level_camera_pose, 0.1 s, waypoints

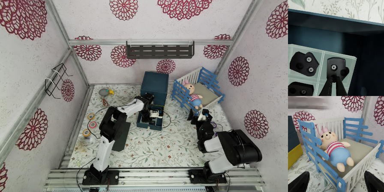R 368 739 478, 14 4 99, 99 1 -14, 94. L 45 849 467, 31 95 -3, -5 -1 -100, 6. Camera 882, 0 77 64, 100 0 0
R592685369514504599599501486094 L511712367531595497495499400006

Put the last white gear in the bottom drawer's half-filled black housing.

L511712367533594498495499400000
